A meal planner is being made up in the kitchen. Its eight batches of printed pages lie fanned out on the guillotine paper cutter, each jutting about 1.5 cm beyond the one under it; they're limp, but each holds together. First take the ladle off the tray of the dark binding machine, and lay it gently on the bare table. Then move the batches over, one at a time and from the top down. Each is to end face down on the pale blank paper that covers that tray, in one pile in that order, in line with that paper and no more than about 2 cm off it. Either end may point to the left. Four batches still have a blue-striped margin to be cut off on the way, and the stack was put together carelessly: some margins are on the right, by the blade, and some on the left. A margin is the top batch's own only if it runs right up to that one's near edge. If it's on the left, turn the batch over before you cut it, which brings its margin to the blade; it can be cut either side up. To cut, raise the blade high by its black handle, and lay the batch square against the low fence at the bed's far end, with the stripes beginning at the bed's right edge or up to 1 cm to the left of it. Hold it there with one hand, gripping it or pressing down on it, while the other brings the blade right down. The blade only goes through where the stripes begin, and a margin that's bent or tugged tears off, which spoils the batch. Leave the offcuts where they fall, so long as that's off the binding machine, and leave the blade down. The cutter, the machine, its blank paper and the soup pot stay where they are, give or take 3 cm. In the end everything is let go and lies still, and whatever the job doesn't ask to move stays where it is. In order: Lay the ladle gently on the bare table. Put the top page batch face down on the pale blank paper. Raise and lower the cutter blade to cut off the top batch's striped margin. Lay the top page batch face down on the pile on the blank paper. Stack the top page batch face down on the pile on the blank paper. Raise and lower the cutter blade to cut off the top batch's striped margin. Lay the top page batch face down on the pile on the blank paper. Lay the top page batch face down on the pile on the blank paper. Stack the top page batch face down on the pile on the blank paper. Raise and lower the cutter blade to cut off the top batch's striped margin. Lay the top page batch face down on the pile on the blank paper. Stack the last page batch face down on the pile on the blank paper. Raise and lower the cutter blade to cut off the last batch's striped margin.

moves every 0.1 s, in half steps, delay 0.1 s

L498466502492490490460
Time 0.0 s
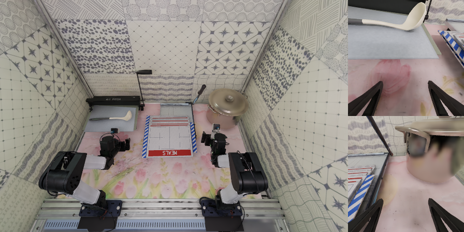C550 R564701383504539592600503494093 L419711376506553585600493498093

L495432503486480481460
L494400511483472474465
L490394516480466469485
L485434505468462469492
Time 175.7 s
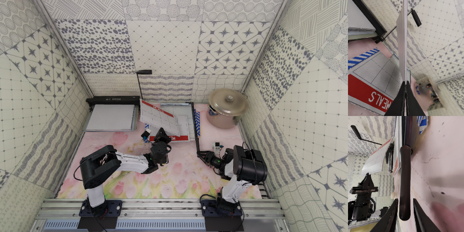C550 R540712352422527556531595498032 L483674373495506600566425507002

L437444507497504561498
L431446508498504559498
L427446507498504557498
L446458505498504547498
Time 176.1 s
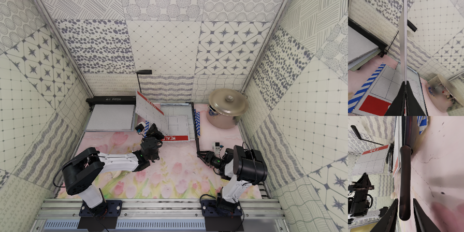C550 R540712352422527556531595498032 L471666375494505600584446508002

L446462505499506545498
L442462504497506544498
L442466504498506540498
L436460505500504541498
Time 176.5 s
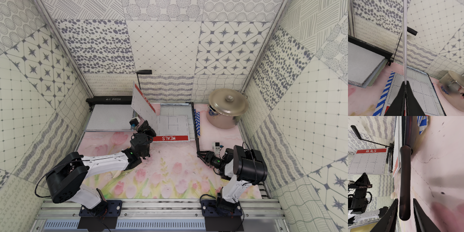C550 R540712352422527556531595498032 L461661376493506600593465508002

L435464507499506545498
L444474505498506540498
L440474506497506542498
L438478505498508547498
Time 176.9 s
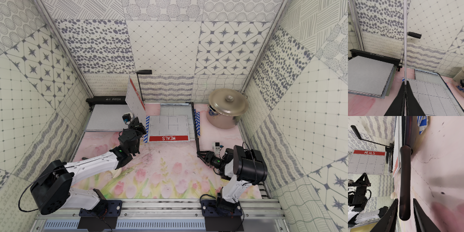C550 R540712352422527556531595498032 L450657378493506600598484508002

L452484504498508536498
L448486503500508541498
L445486507499510545498
L429488508500508551498
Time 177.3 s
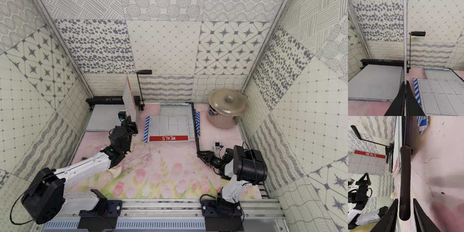C550 R540712352422527556531595498032 L439657380493508599600505507002

L420486510501508553498
L454484505502510539498
L458486505502512539498
L451484508503512544498
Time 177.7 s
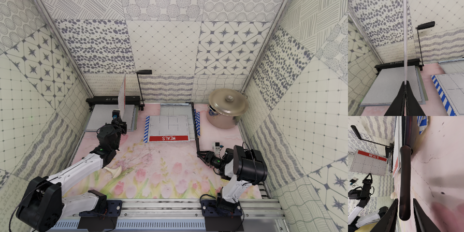C550 R540712352422527556531595498032 L426658382491509599596528506002

L460482504505510534498
L454480505504510538498
L452490506501510545498
L443492510501510551498
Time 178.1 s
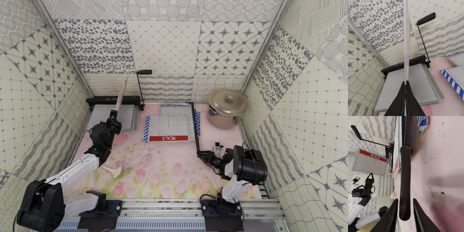C550 R540712352422527556531595498032 L416659384492510599589546503002

L442490512503510556498
L460494514500512557498
L470496516500512557498
L480492516502512558498
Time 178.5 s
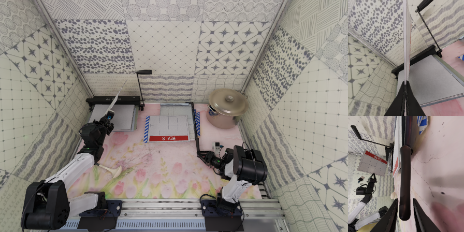C550 R540712352422527556531595498032 L406661385492512599574568498002

L482488517506510559498
L482486519508510559498
L482486519508508561498
L482490519508508561498
